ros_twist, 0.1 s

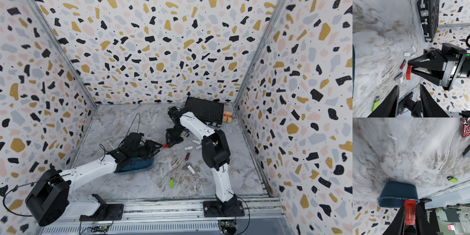R 313 -31 115, -26 40 -88, -86 -51 2, 16. L 278 22 146, 42 -74 -53, 27 -45 85, 38. Camera -102 -52 880, 63 -3 -78, -3 -100 1

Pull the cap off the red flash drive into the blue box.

right_twist: {linear: {x: -0.004, y: -0.002, z: -0.005}, angular: {x: 0.00, y: 0.00, z: 0.00}}
right_gripper: {position: 0.000}
left_twist: {linear: {x: 0.004, y: 0.003, z: 0.002}, angular: {x: -0.02, y: -0.02, z: -0.01}}
left_gripper: {position: 0.038}
